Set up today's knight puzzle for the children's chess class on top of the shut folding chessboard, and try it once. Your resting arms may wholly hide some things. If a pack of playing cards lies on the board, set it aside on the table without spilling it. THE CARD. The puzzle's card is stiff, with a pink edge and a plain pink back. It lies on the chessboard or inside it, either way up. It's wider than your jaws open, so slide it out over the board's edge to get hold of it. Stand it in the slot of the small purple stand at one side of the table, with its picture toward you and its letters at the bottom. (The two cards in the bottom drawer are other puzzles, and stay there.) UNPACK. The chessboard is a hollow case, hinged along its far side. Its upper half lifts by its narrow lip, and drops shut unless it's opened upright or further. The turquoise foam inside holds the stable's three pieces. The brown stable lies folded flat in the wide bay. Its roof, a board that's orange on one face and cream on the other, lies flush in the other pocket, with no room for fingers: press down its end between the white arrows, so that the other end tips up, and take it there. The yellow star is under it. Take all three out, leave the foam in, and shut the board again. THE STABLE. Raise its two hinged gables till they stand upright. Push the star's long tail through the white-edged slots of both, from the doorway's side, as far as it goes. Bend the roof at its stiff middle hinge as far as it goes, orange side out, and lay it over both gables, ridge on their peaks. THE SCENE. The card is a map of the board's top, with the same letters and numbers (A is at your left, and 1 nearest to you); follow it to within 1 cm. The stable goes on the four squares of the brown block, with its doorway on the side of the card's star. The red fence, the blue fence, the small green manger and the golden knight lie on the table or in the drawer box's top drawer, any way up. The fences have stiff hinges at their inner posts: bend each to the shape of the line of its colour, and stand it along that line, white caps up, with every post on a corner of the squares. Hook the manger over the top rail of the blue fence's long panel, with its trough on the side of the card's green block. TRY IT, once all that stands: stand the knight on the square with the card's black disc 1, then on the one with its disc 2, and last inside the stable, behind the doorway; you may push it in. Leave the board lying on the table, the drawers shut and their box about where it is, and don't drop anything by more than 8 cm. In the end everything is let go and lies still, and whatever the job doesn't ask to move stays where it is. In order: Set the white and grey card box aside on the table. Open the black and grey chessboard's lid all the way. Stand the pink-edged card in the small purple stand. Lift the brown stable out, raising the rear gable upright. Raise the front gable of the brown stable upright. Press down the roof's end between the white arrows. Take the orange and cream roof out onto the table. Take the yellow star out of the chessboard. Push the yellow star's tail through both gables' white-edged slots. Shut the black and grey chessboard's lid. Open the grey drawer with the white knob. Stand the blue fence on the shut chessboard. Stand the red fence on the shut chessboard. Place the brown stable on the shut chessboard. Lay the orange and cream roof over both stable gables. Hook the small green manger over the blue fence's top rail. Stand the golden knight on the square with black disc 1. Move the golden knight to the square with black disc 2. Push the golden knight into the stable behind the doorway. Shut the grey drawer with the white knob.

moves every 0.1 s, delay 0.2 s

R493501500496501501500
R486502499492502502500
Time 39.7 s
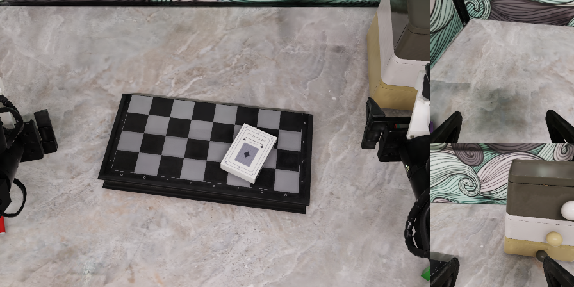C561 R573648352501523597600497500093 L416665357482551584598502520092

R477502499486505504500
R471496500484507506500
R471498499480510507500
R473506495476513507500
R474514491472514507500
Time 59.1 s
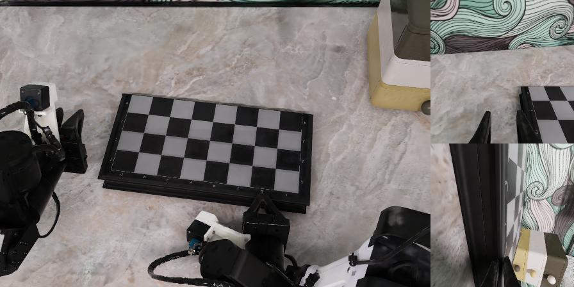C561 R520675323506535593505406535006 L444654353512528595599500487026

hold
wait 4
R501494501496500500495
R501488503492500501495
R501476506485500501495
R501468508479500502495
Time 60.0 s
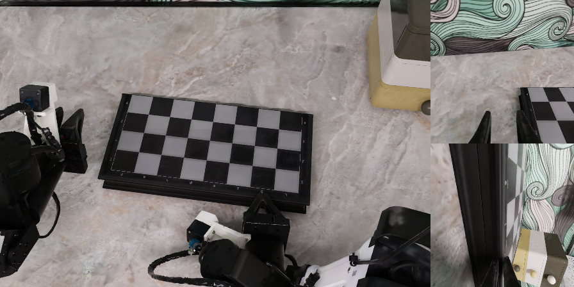C561 R520674323506537593505407537006 L444654352512527595599500487026

R501464510476500502495
R502464510474500502495
R502466510473500503495
R503467510473499503495
R503469511472499504495
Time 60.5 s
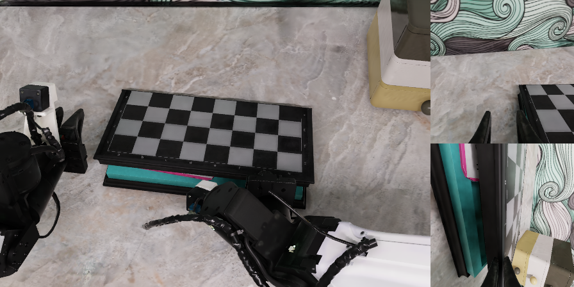C561 R520661329505561579508421560006 L444654352512527595599500487026

R504470511472499504495
R504472513472499504495
R504474513472499503495
R504477515472499504495
R504478516472499504495
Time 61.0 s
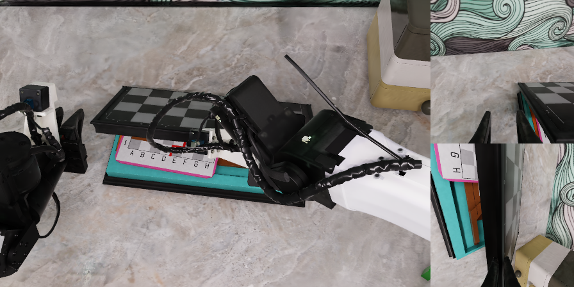C561 R521649338501583555512445583006 L444654352512527595599500487026

R504480517472499504495 L504500502501500500500
R505482518472499504495 L508499503503500499500
R504487512477499503495 L518496505507501499500
R503491504481500503495 L523490508511500498500
R502496495486500502495 L523485510513498497500
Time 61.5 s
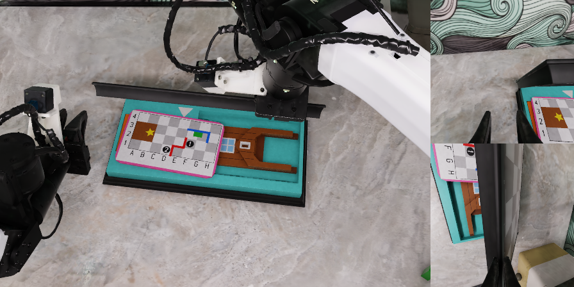C561 R523640350497596527513474596006 L446656353514528595599500485026

R502498492489500501495 L519480511515497496500
R501499489491500501495 L513475512515496496500
R500499489493500501495 L509474512513496496500
R500500488494500501495 L504477510511496496500
R500500488494500501495 L503481508508497497500
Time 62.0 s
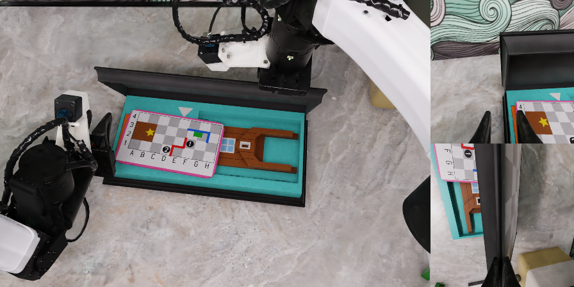C561 R523639353496598521513480597006 L455657354516519597599501484026

R500500488494500501495 L501487506506498498500
R500500488494500501495 L501489505504498498500
R500500488494500501495 L501491505503499499500
R500500488494500501495 L502492505503499499500
R500500488495500501495 L502493504
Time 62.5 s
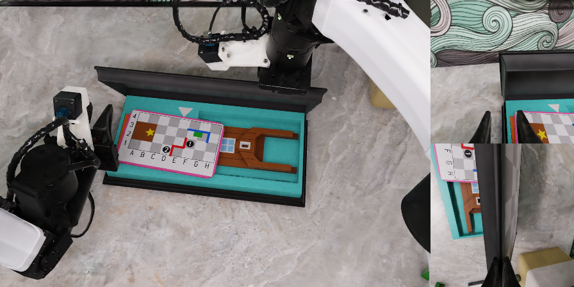C561 R523639353496598520514481597006 L455654355514513598599500486026

R499501490496500501495 L501496502
R499501492497500501495
R500501493497500501495
R500501493497500501495
R500501493497500501495
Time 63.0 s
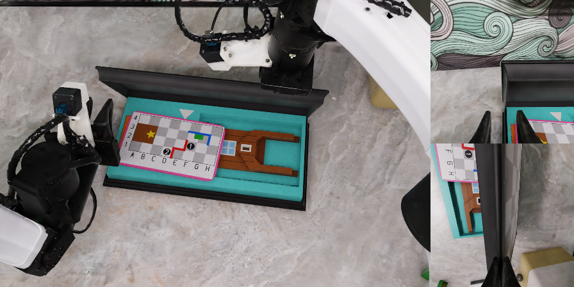C561 R524639352496598518514482597006 L455652356514511598599499486026

R500501493497500501495
R500501493497500500495
R500501494
R500501494
R500501495
R500501496
R500501497
R500501498
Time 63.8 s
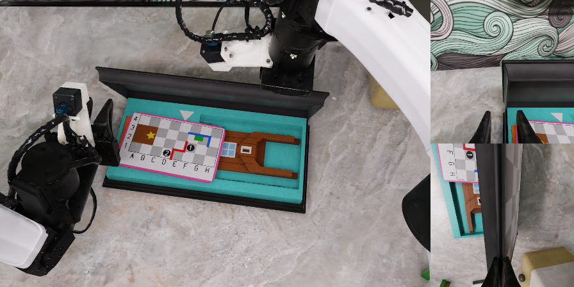C561 R524639351495598517515484598006 L455652356514511598599499486026

hold
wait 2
L500497506
L500494512
L502492516
L501494517
